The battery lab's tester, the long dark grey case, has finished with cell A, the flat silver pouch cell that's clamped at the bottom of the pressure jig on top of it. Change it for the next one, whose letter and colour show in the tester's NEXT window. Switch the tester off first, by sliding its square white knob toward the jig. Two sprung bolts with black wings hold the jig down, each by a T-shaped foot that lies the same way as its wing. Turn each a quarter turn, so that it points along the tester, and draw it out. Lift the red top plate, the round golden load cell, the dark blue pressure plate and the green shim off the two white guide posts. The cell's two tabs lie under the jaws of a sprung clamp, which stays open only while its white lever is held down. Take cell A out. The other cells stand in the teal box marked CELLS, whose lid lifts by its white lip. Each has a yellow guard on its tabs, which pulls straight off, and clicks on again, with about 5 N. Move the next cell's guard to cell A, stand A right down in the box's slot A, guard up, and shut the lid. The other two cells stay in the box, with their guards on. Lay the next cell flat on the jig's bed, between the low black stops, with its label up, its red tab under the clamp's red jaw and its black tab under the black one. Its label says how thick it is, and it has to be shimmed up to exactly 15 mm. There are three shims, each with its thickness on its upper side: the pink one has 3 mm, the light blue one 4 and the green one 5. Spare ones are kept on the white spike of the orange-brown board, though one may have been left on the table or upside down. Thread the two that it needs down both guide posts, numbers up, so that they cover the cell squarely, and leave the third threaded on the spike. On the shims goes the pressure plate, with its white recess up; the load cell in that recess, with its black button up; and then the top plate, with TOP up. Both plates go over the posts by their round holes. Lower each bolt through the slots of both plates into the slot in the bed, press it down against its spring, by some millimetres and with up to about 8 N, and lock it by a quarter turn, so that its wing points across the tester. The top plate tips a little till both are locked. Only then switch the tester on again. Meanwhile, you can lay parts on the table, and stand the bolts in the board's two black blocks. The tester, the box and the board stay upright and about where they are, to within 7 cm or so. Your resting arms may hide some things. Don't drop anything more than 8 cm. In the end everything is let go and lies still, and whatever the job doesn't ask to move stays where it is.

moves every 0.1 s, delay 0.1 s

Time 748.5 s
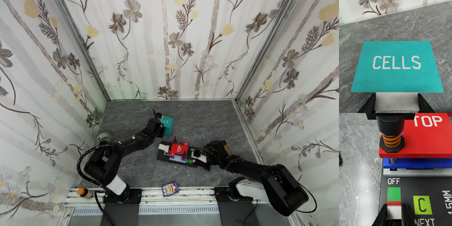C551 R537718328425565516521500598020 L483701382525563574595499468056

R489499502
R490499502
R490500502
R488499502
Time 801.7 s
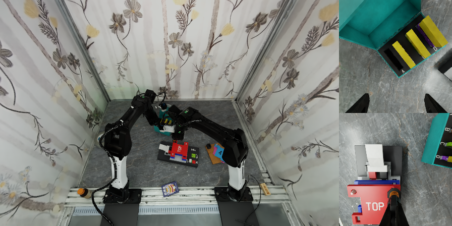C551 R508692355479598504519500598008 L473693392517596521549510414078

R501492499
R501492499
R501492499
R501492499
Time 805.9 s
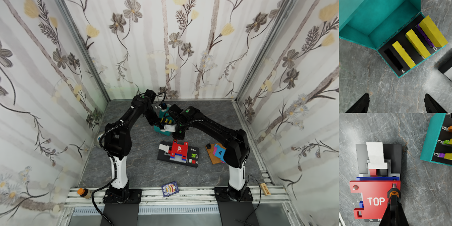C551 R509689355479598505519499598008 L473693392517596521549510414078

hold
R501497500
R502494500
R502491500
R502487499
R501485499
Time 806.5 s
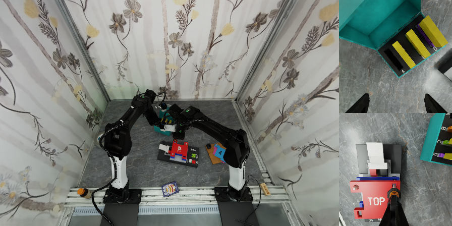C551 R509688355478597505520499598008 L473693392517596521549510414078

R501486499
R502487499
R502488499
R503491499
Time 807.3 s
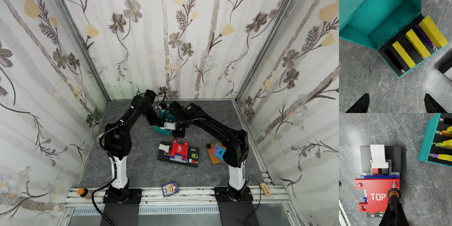C551 R509684355478597505519499598008 L473693392517596521549510414078

R502496500
R502496500
R502498500
hold
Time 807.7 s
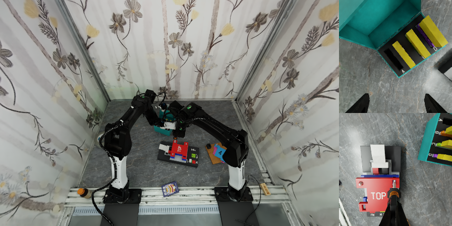C551 R509683355478597505519499598008 L473693392517596521549510414078

hold
hold
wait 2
R501490500500501500493
R503480500500502500493
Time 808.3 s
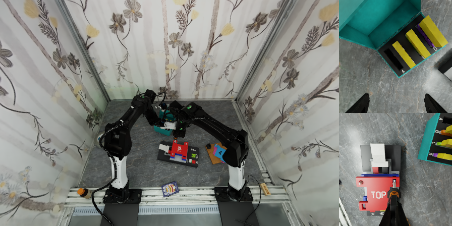C551 R509683355479598505519499598008 L473693392517596521549510414078

R516477500499510500493
R530480499498518499493
R543489497497524498493
R550489495498527499493
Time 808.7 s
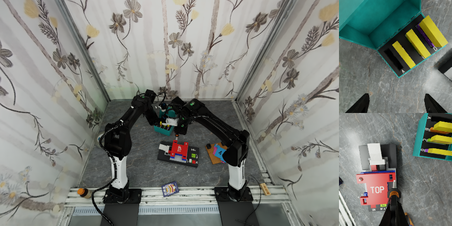C551 R515678357480598507531499595007 L473693392517596521549510414078

R536490493500520500493
R534492495500520501493
R535497497500522501493
R528500496499518501493
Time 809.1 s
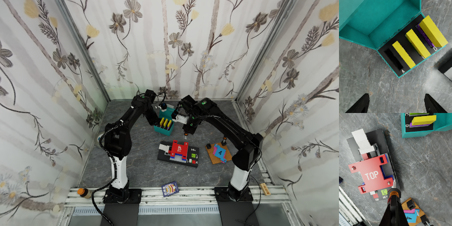C551 R527676356483598510550500587008 L473693392517596521549510414078

R527498499501517502493 L509495489499505502500
R523498500502516502493 L518489478498509504500
R527500498502518502493 L525484469497513506500
R520499499502514502493 L521483474498512505500
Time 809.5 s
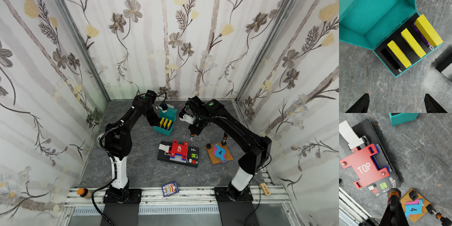C551 R535676356485598511562500579008 L475693389516597518546508412078

R520499500502514502493 L521482473499512505500
R521500501502515502493 L519484470499512505500
R527503500501517501493 L522484465499514506500
R521501499502514501493 L520485470500512505500
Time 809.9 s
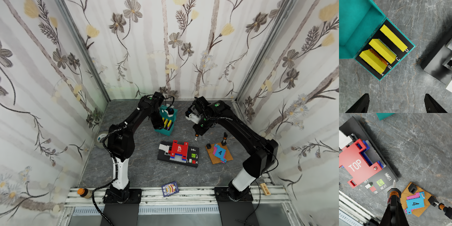C551 R544677356487598513574500568008 L484691380513598512533507406078

R520501499502514502493 L520487469500512505500
R521502499502515502493 L518490469499512506500
R526504499502517502493 L522491464499514507500
R521503500502514502493 L518491470499511505500
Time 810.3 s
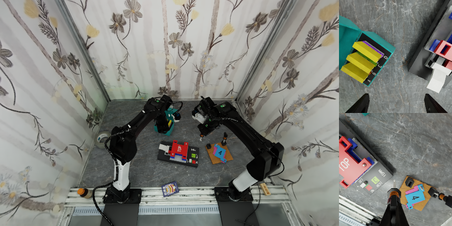C551 R550677356489598515581500558008 L492690373511599509522507403078

R520504500502513501493 L517492469499511505500
R520506500502514501493 L517493469499511506500
R525509499502517501493 L521493465499513507500
R520506499502513501493 L518493470499511505500
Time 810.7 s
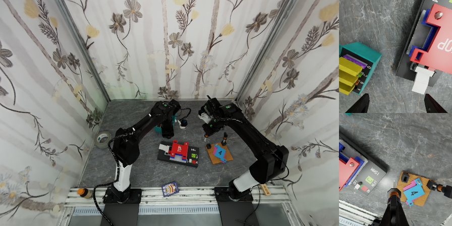C551 R558680356492599515589500545008 L500690362506600505508505400078

R518507500503514501493 L518495471499511505500
R516510501503514501493 L516500473498511506500
R518514500503515501493 L517502472498512507500
R516512501503514501493 L518504473498512507500
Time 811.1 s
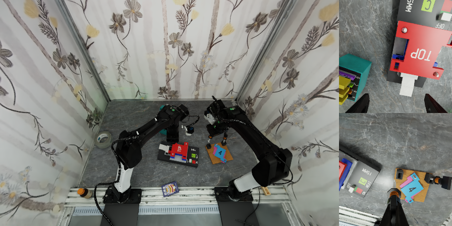C551 R565683355495599516594500533008 L508689353504600504496504400078

R510511502503510501493 L513511478497509507500
R505510502504507501493 L506515485497507507500
R503510501503505501493 L503515489498506506500
R502509500503505501493 L502515490498505506500
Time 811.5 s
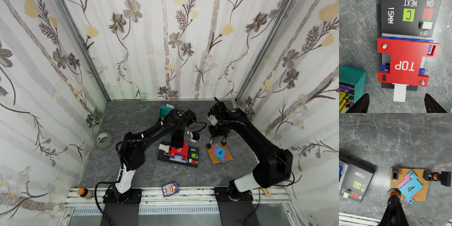C551 R567686355496599516597500526008 L512691348501600502489502401078

R502506501503504501493 L502515490498505505500
R502506500503504501493 L502516490498505505500
R502505500503503501493 L502517491498505505500
R502506500503503501493 L503516491498505505500
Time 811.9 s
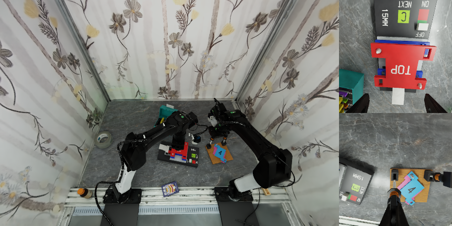C551 R567688356496599517597500524008 L513693346500600502486502401078

R502506500503503501493 L503516492498505505500
R501504499503503501493 L501514493499504505500
R501502499503503501493 L499512494499503505500
R501500499503503501493 L497510495499502504500
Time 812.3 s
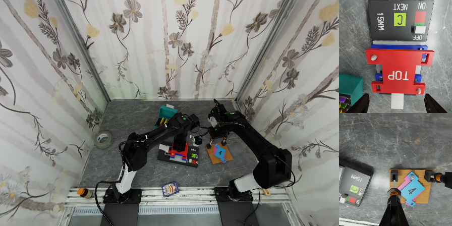C551 R568690356496598517597500523008 L515695345499600501483501401078

R501500499503502501493 L497509496499502504500
L497509496499502504500
R501501499 L497507496499502504500
L497507496499502504500
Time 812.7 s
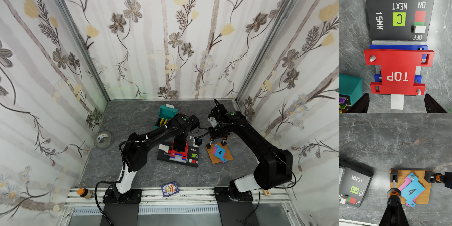C551 R568690355496598518598500522008 L515696345498600501482501402078

L498506497499501503500
L497504498
L498501499
L498499499
